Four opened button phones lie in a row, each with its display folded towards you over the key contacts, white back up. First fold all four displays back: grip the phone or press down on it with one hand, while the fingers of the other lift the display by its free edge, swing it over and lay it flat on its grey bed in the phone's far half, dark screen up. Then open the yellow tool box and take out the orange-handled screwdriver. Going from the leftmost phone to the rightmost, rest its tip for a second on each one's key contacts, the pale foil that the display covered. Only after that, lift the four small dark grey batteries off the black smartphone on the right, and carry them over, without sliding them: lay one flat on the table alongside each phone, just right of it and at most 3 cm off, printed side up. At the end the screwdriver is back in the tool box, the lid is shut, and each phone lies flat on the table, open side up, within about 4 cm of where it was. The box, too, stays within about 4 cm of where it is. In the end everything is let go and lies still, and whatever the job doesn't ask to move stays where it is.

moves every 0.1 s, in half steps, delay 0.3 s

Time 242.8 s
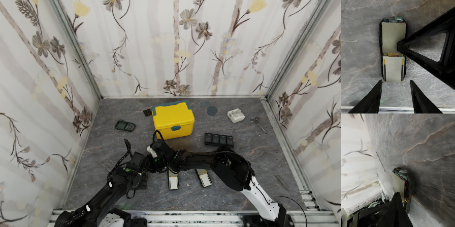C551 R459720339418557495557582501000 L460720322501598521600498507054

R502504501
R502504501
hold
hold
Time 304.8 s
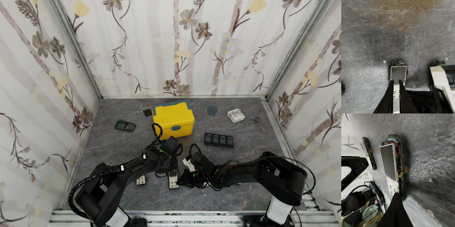C551 R505722322425566499566575497000 L497714339518596521597480510011

R487482506505498508500 L513468494
R487482506505498508500 L513472498
R487482506505498508500 L511474502
R487482506505498508500 L511474504
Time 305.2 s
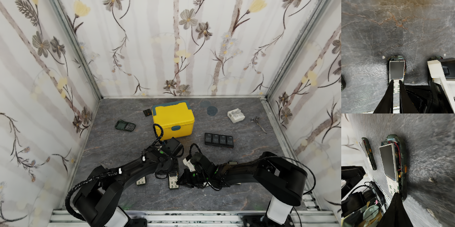C551 R505722322425566499566575497000 L498712337518596520598480509011

R489484507505498508500 L511474504
R487484506505498508500 L511474504
R490484506503498507500 L510478503
R490486506503498507500 L503486502
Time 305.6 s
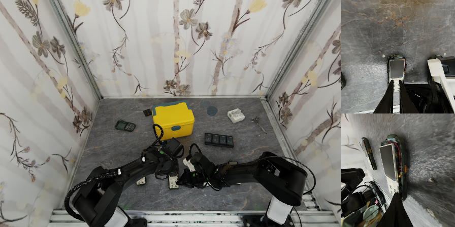C551 R505722322425566499566575497000 L498712336518596520598480509011

R493490503
R497494501
hold
hold
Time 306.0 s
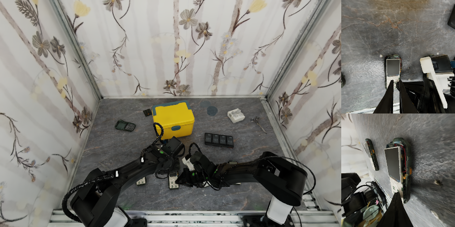C551 R503720323424565500565576498000 L500708336520596522597478508011

hold
hold
R514484499 L502486501
R529470499 L502470501
R556468496 L502464501
